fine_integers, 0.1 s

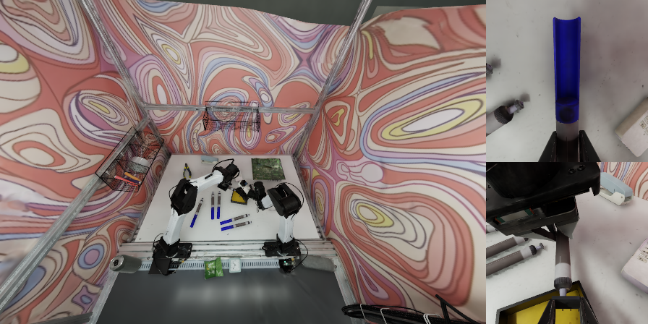R 347 -52 62, 46 82 -34, 87 -49 -3, 24. L 392 44 59, 33 13 -94, 86 -46 24, 18. Camera -135 -55 921, 66 -3 -75, -2 -100 3
34742,-5249,6198,-18859,-10692,-13036,2373,39156,4376,5903,25701,16014,5406,1849

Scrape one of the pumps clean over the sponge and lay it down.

35293,-4977,6677,-18765,-10697,-13178,0,39409,3844,5992,25696,15971,5553,0
